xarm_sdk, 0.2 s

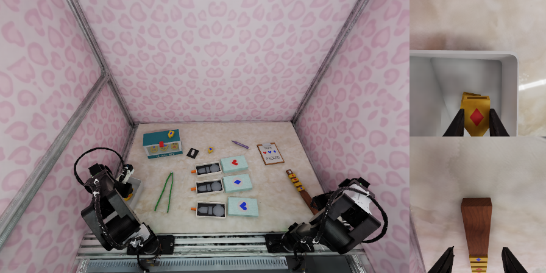R 153 -473 59, 20 5 -98, -26 97 0, 52. L 227 450 62, 28 -8 -96, -25 -97 1, 27. Camera -112 66 893, 64 0 -77, -1 -100 0
right.set_servo_cartesian([152.8, -473.1, 59.1, -179.9, 11.9, -165.1])
right.set_gripper_position(480)
left.set_servo_cartesian([227.4, 450.4, 62.1, 179.6, -16.7, -14.4])
left.set_gripper_position(251)

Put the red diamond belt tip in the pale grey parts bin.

right.set_servo_cartesian([152.9, -473.2, 59.3, -179.8, 11.9, -165.0])
right.set_gripper_position(472)
left.set_servo_cartesian([229.1, 451.1, 49.5, 180.2, -17.4, -14.6])
left.set_gripper_position(0)
